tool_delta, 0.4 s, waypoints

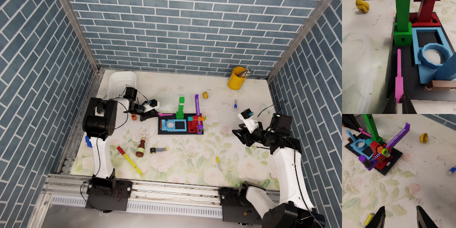R 323 727 352, -45 67 59, 79 1 61, 42. L -61 879 514, 85 53 6, 5 3 -100, 9. Camera 911, 2 86 51, 100 -2 0

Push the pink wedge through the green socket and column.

R500500500500500500501 L509504510495504499491
